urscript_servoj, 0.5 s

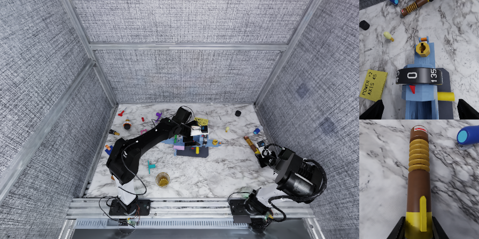R joints -42 88 25 9 -33 -56, 287 -439 22, 73 7 -68, 33 -91 26, 30. L joints -38 104 84 -31 28 52, 320 -49 173, 14 -70 -70, -96 7 -27, 89. Camera -132 55 878, 63 0 -78, 0 -100 0
servoj([-0.7281, 1.5317, 0.4439, 0.1525, -0.5729, -0.9748]) # right
rq_move(176) # right
servoj([-0.6637, 1.8210, 1.4605, -0.5457, 0.4863, 0.8993]) # left
rq_move(18) # left

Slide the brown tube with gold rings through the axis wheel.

servoj([-0.7294, 1.3747, 0.5305, -0.0818, -0.5812, -0.9744]) # right
rq_move(212) # right
rq_move(16) # left
